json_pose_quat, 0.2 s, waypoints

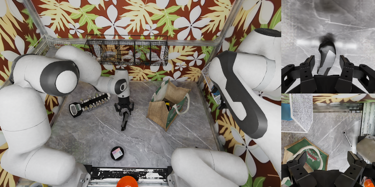R 270 -411 381, 4 -2 -100, -100 0 -4, 85. L 389 51 37, -41 -4 -91, 9 -100 0, 52. Camera -114 -61 887, 63 0 -77, 2 -100 1
{"right": {"position": [0.270, -0.411, 0.381], "rotation": [0.010, -0.708, 0.706, -0.021], "gripper": 0.085}, "left": {"position": [0.389, 0.051, 0.037], "rotation": [0.009, 0.977, 0.046, -0.208], "gripper": 0.052}}

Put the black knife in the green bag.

{"right": {"position": [0.270, -0.412, 0.381]}, "left": {"position": [0.390, 0.050, 0.023], "rotation": [0.009, 0.977, 0.043, -0.210], "gripper": 0.051}}
